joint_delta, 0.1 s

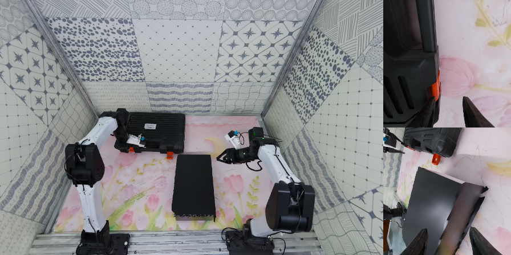R joints -6 86 66 -58 -48 -15, 306 -207 173, 19 72 -67, 32 -69 -65, 49. L joints -5 125 109 -74 -1 88, 426 278 86, -1 1 -100, -100 4 1, 34. Camera -89 -39 894, 63 -3 -78, -3 -100 2

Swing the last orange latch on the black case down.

R500500500500500500501 L499506473512501499501
